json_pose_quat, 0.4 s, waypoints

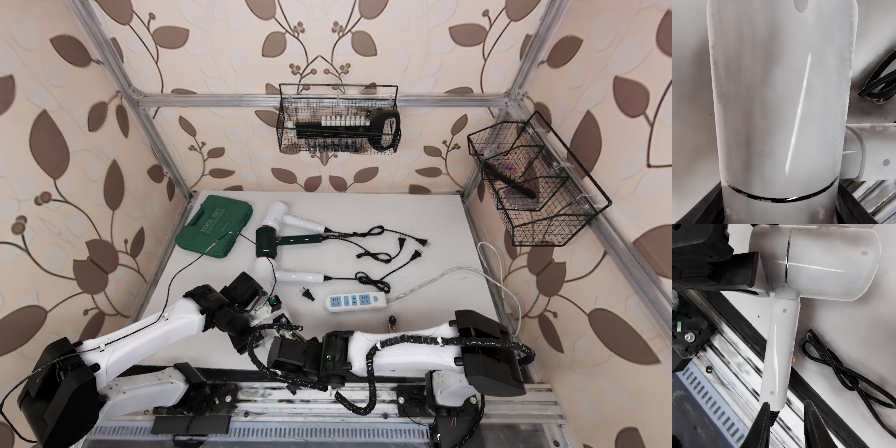R 68 57 114, 23 46 -86, 65 -73 -21, 22. L 151 183 64, 7 -13 -99, -82 -57 1, 67. Camera -121 -58 878, 63 1 -78, 1 -100 -1
{"right": {"position": [0.068, 0.057, 0.114], "rotation": [0.184, -0.909, -0.320, -0.193], "gripper": 0.022}, "left": {"position": [0.151, 0.183, 0.064], "rotation": [0.039, 0.884, -0.462, 0.062], "gripper": 0.067}}

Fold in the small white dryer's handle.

{"right": {"position": [0.058, 0.085, 0.112], "rotation": [0.123, -0.974, 0.011, -0.191], "gripper": 0.004}, "left": {"position": [0.161, 0.175, 0.076], "rotation": [0.045, 0.882, -0.462, 0.087], "gripper": 0.026}}
